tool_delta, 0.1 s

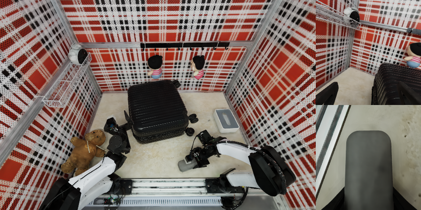R 204 857 249, -49 86 -17, -31 1 95, 60. L -228 599 417, -34 -16 93, 93 -20 30, 90. Camera 878, -1 77 64, 100 1 0

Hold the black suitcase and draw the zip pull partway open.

R500500500500500500489
